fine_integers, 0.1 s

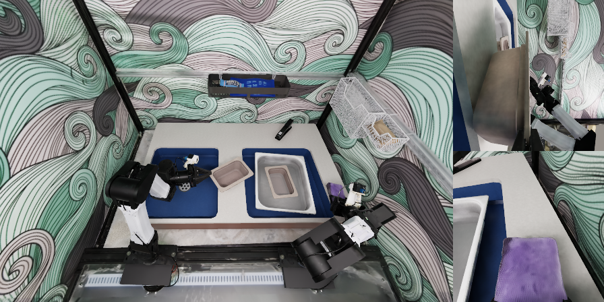R 211 -473 124, 83 -11 -54, -17 -98 -6, 53. L 303 93 152, 18 -98 -1, 0 -1 100, 3. Camera -142 21 857, 63 -1 -77, 2 -100 2
21079,-47286,12360,27149,-2833,14904,5259,30288,9257,15215,15806,1466,1434,336

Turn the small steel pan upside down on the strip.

21421,-49464,13333,26387,-1214,15608,1222,30291,9258,15212,15798,1461,1448,0
